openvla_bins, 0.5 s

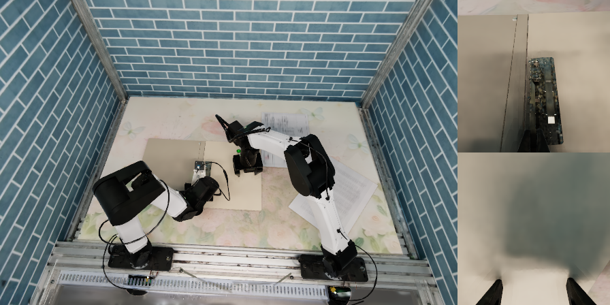R 71 81 1024, 1 57 82, 99 -11 6, 59. L -102 111 1004, 4 -34 94, 100 5 -2, 7. Camera 906, -1 -57 -82

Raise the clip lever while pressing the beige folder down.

128 128 128 128 128 128 167 128 121 121 82 127 131 0
